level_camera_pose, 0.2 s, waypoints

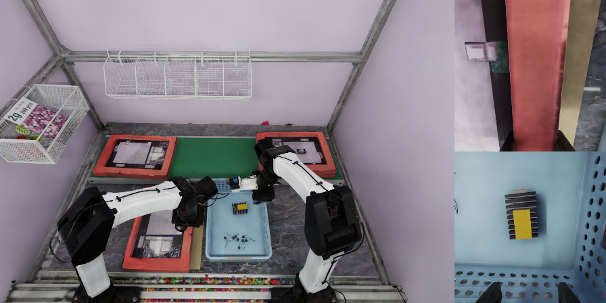R 108 777 421, -23 97 -1, -5 -1 100, 45. L -127 825 339, -7 99 7, 100 7 -2, 31. Camera 873, 1 78 63, 100 -1 0
R527694355477597499495499600045 L468706335493599507600507498031

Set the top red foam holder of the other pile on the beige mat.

R524698354474597496489501599046 L468710336491599509600509499000
